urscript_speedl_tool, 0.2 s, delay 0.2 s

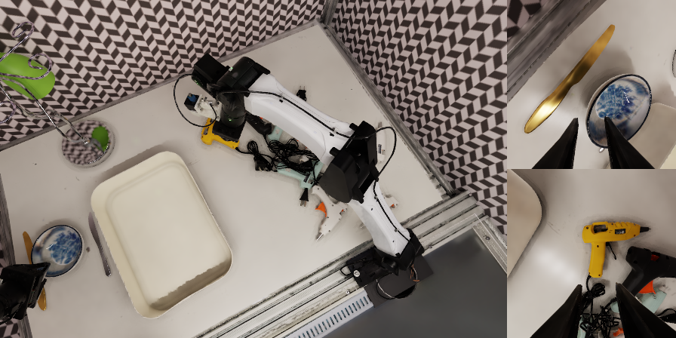R -64 655 323, -18 98 8, 32 -1 95, 46. L -503 699 -34, -6 92 39, 31 -35 88, 35. Camera 750, 0 95 31, 100 0 0

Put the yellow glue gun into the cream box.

speedl(in_tool([-0.004, 0.000, 0.000, 0.01, -0.01, -0.01]), a=5) # right
rq_move(126) # right
speedl(in_tool([-0.003, -0.001, -0.093, 0.00, 0.01, 0.01]), a=5) # left
rq_move(158) # left
